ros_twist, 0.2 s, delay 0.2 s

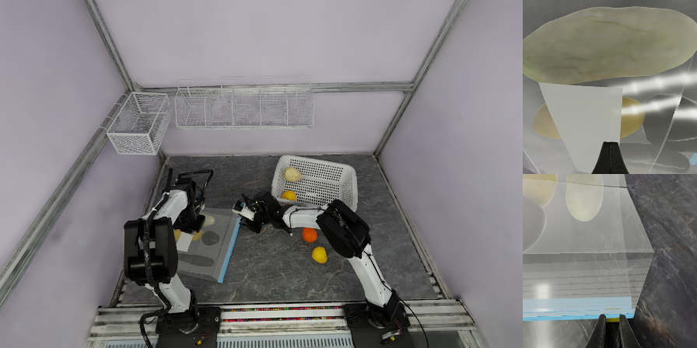R 351 144 14, 19 74 -65, 97 -26 -1, 14. L 285 335 65, -4 8 -100, -25 -97 -6, 0. Camera -116 78 886, 64 -2 -77, -2 -100 0

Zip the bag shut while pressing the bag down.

right_twist: {linear: {x: -0.002, y: -0.002, z: 0.001}, angular: {x: -0.01, y: -0.01, z: 0.01}}
right_gripper: {position: 0.008}
left_twist: {linear: {x: 0.000, y: 0.000, z: 0.000}, angular: {x: -0.01, y: 0.00, z: 0.00}}
left_gripper: {position: 0.000}
